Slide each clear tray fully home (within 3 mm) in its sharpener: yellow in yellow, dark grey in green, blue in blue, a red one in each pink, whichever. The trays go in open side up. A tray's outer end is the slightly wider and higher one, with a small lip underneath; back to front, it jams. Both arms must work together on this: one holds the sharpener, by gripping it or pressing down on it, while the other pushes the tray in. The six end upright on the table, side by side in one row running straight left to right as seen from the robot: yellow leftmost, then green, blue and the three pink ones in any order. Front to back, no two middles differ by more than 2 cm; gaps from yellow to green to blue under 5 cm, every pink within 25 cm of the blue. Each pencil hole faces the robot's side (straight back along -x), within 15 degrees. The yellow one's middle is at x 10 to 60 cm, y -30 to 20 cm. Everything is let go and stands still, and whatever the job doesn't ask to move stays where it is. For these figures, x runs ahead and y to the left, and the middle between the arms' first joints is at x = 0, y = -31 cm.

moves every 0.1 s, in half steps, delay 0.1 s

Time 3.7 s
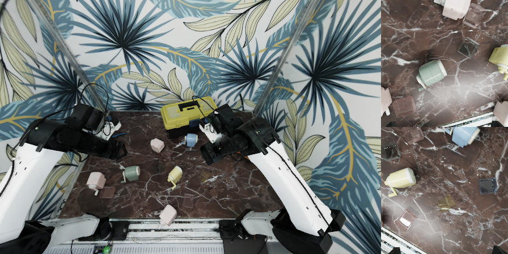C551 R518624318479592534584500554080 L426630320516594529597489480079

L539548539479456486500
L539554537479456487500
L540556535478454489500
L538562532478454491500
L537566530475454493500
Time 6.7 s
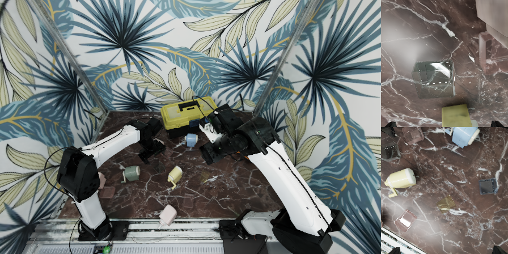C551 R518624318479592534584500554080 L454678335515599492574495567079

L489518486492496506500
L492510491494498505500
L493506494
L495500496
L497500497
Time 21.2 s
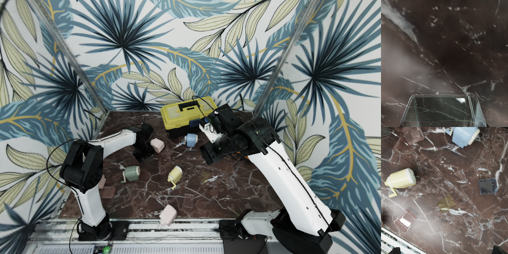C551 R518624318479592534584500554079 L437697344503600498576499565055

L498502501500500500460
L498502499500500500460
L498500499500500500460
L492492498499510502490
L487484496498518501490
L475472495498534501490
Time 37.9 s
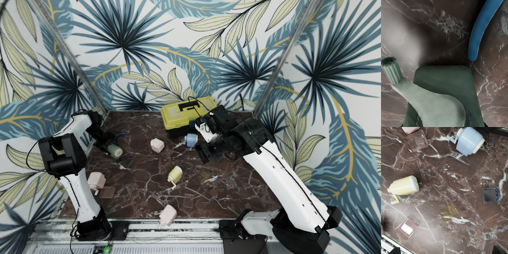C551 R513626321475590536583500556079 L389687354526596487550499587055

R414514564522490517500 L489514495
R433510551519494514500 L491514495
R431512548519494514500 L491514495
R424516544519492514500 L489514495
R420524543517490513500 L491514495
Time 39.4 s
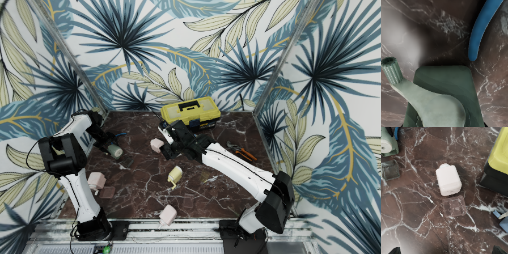C551 R472646338450572548570501572079 L389687354526596487550499587055

R411528519519490520500 L491514495
R418528517518490518500 L491514495
R417530513518490518500 L491514495
R414532508519490520500 L491514495
R419530505517490520500 L491514495
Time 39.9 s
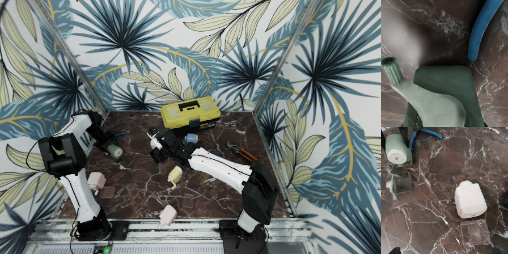C551 R457655339441565548564501577079 L389687354526596487550499587055

R418534503517490520500 L491514495
R417534505517492520500 L491514495
R422532504517492520500 L491514495
R425538501516492517500 L491514495
R427540499516492517500 L491514495
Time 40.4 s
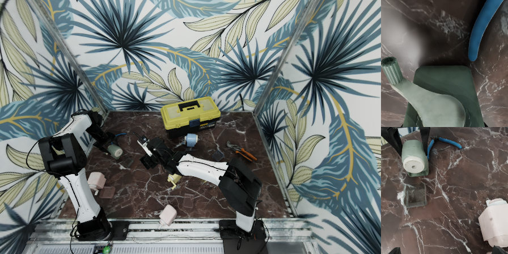C551 R443665337433558547559502581079 L389687354526596487550499587055

R429538500514492517500 L491514495
R432544498514492517500 L491514495
R431546500512494516500 L491514495
R433542501514494517500 L491514495
R432540503512494516500 L491514495
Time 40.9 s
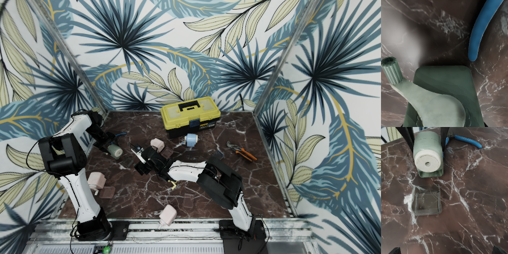C551 R432679335428553545554501584079 L389687354526596487550499587055

R436528506512496516500 L491514495
R439518509512496516500 L491514495
R449510510512498514500 L491514495
R460508509509498511500 L491514495
R469508507508498509500 L491514495
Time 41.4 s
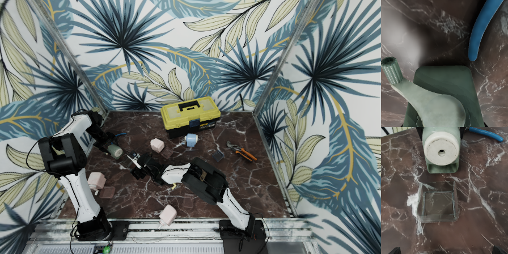C551 R423690334425550544551501586079 L389687354526596487550499587055

R475508507508500509500 L491514495
R477506506507500506500 L491514495
R477506506507500506500 L491514495
R477504506507500506500 L491514495
R479504506507500506500 L491514495
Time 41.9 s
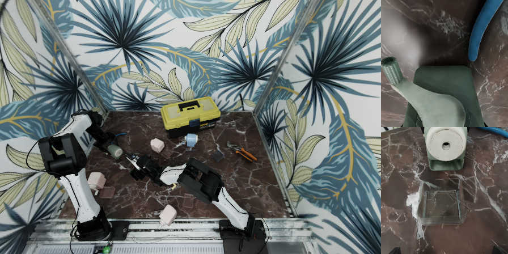C551 R421694334425549543550501586079 L389687354526596487550499587055

R482508505505500504500 L491514495
R482504505505500504500 L491514495
R484500506505500506500 L491514495
R486496504505500506500 L491514495
R488494505505500506500 L491514495
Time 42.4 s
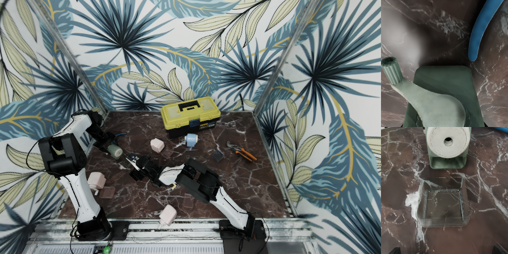C551 R420696334425550543550501586079 L389687354526596487550499587055

R488494505505500506500 L491514495
R488494505505500506500 L491514495
R488494505505500504500 L491514495
R493496502 L491514495
R496496501 L491514495
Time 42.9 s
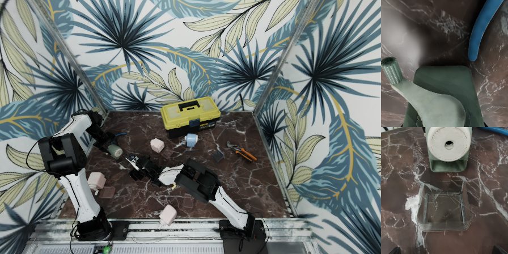C551 R418695335424548544550501587079 L389687354526596487550499587055

L491514495
L491514495
L491514495
L491514495
L491514495
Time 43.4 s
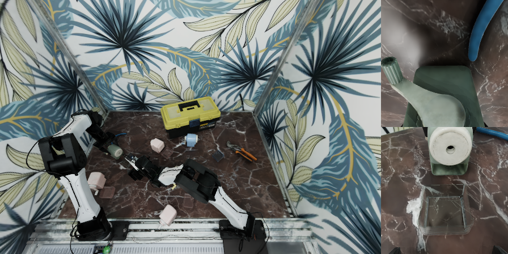C551 R418695335424547544550500587079 L389687354526596487550499587055

R492508506498496499500 L491514495
R485514510498492499500 L491514495
R481516515499492498500 L491514495
R485520516497494497500 L491514495
R490518514497496497500 L491514495
R495516511495498496500 L491514495
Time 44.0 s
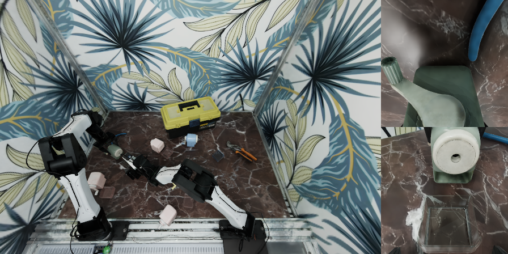C551 R413696337422545544548499588079 L388687354526596487550499587055

R502516507495498496500 L491514495
R505514506495498496500 L491514495
R507512504495498496500 L491514495
R507512504495498496500 L491514495
R509510505495498496500 L491514495
R507510504 L491514495
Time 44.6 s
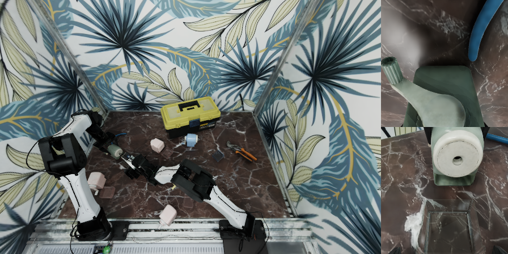C551 R412696337422545543548499588079 L388687354526596487550499587055

R507510504497498497460 L491514495
R503506503499500498460 L491514495
R502504501498500499460 L491514495
R500504500498500499460 L491514495
R500504500500500500460 L491514495
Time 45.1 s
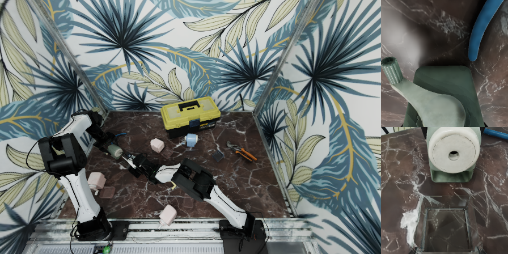C551 R413697338422547542548500588048 L388687354526596487550499587055

R501504498500500500460 L491514495
R497502503 L491514495
R493502508 L491514495
R493502508 L491514495
R493502510 L491514495
R492502512499502498490 L491514495
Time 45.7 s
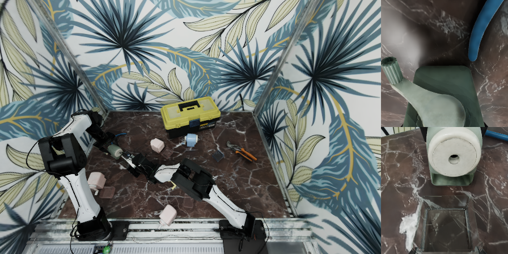C551 R412697339422546542547500588048 L388687354526596487550499587055

R494502513 L491514495
R498502508 L491514495
R503502503 L491514495
R503502503 L491514495
R503502503 L491514495
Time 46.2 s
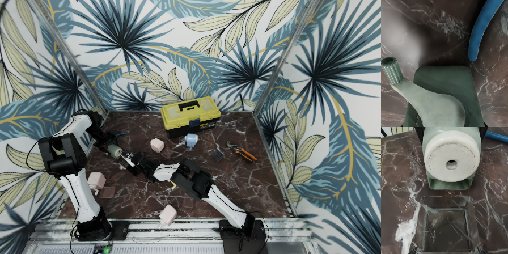C551 R410697340422547542548500588048 L388687354526596487550499587055

L491514495
R503502503 L491514495
R503502503 L491514495
R503502503 L491514495
L491514495
R496504505500506500490 L491514495
R489506509500508500490 L491514495
R484506512500506500490 L491514495
R482506511 L491514495
R483506508 L491514495
R483506508 L491514495
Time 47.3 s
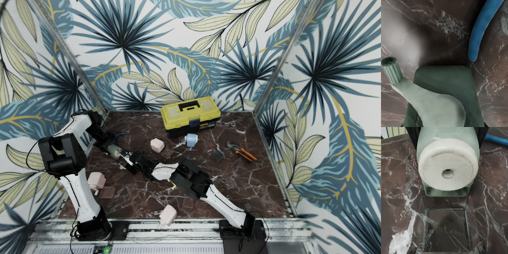C551 R408697342423547543549500587048 L388687354526596487550499587055

R486506504 L491514495
R491502502 L491514495
R496500499499504502490 L491514495
R498494499501504504490 L491514495
R499488498502504507490 L491514495
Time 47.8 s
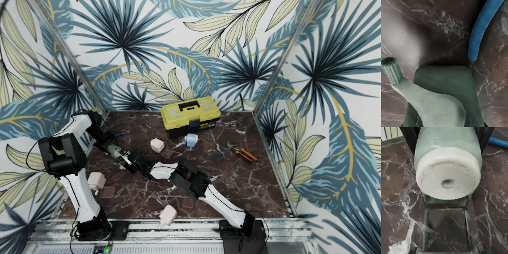C551 R406697343423547543549500587048 L388687354526596487550499587055

R499488498503502505490 L491514495
R497488497503502505490 L491514495
R497490497503502505490 L491514495
R497490497503502505490 L491514495
R497488497503502505490 L491514495
R497488497503502505490 L491514495
R498490499503502505490 L491514495
R498490499503502505490 L491514495
R499490502 L491514495
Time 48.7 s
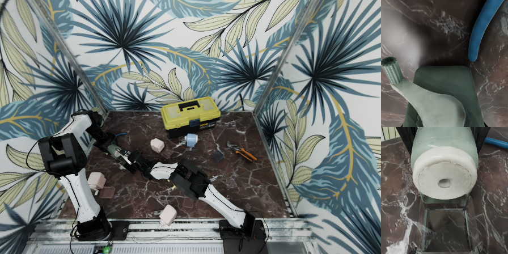C551 R406697344423546545550500586048 L388687354526596487550499587055

R499490502 L491514495
R498490501 L491514495
R498490499 L491514495
R498492499 L491514495
R498492499 L491514495
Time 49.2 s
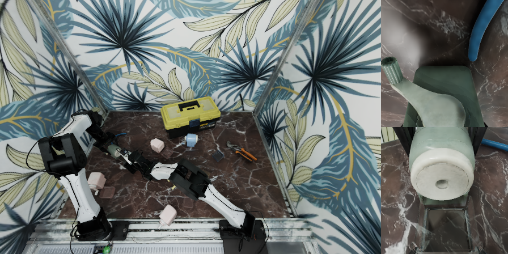C551 R406697344423545546551500586048 L388687354526596487550499587055

R498492499 L491514495
R498494499 L491514495
R498492499 L491514495
R498492499 L491514495
R498494499 L491514495
R500494500 L491514495
R498494499 L491514495
R498494499 L491514495
R498494499 L491514495
R498494499 L491514495
R498494499 L491514495
R497494497 L491514495
R496492493 L491514495
R496492493 L491514495
R495494494 L491514495
R495494494 L491514495
R495492494 L491514495
R496494493 L491514495
R495492494 L491514495
R495494494 L491514495
R497494497 L491514495
R500494500 L491514495
R499496502 L491514495
L491514495
